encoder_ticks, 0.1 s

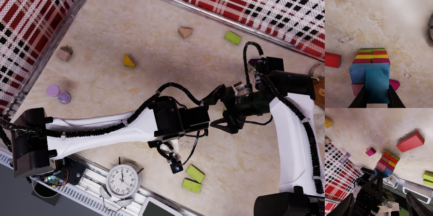R joints 17 124 111 -87 -43 31, 336 -82 161, -32 61 -72, -40 -78 -49, 78. L joints -52 113 93 -70 -1 83, 230 17 100, -2 3 -100, -71 71 4, 29. Camera 162 -9 766, 21 9 -97, 42 -91 1
2241,3458,3307,1064,1564,2400,78,1456,3337,3101,1248,2037,2992,29

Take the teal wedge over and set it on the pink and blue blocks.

2241,3458,3307,1064,1564,2400,79,1456,3336,3097,1273,2033,2992,19
